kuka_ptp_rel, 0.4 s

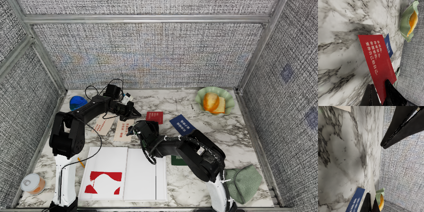R joints 47 118 66 15 44 -63, 425 -21 85, 90 -6 -43, 43 -1 90, 1. L joints -14 130 100 -33 47 -31, 471 56 91, 12 -78 -61, 2 -61 79, 0. Camera -124 -53 888, 64 0 -77, 0 -100 0

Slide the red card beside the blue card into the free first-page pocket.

R: PTP_REL {A1 -0.06, A2 -2.47, A3 -1.34, A4 0.23, A5 -1.78, A6 -1.40}
R: GRIP(0.0)
L: PTP_REL {A1 0.76, A2 -2.85, A3 -1.78, A4 -4.04, A5 -1.73, A6 2.61}
